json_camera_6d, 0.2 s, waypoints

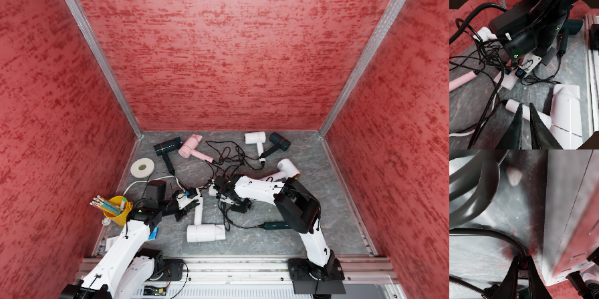R 92 261 891, 28 47 84, 26 -87 41, 15. L -115 217 768, 74 5 68, 39 78 -49, 13. Camera 877, 0 -62 -78
{"right": {"position": [0.092, 0.261, 0.891], "rotation": [-0.925, -0.104, 0.366, 0.260, -0.875, 0.409], "gripper": 0.015}, "left": {"position": [-0.115, 0.217, 0.768], "rotation": [0.551, -0.624, -0.554, 0.395, 0.780, -0.486], "gripper": 0.013}}

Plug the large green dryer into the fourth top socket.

{"right": {"position": [0.086, 0.254, 0.869], "rotation": [-0.922, -0.095, 0.374, 0.257, -0.875, 0.411], "gripper": 0.000}, "left": {"position": [-0.115, 0.217, 0.769], "rotation": [0.555, -0.626, -0.548, 0.398, 0.778, -0.487], "gripper": 0.013}}
